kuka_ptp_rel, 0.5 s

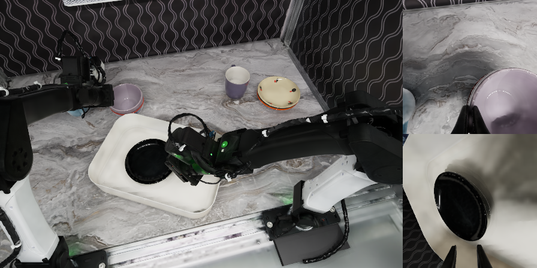R joints 62 83 42 -10 11 104, 197 6 92, 45 48 -75, -54 -53 -66, 24. L joints -14 113 75 -9 5 -3, 498 170 81, 61 -24 -75, -25 -96 10, 8. Camera -128 1 723, 54 -13 -84, -23 -97 0

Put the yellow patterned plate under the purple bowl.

R: PTP_REL {A1 -6.29, A2 -10.79, A3 -1.21, A4 -9.69, A5 -0.22, A6 0.13}
R: GRIP(24.6)
L: GRIP(0.0)
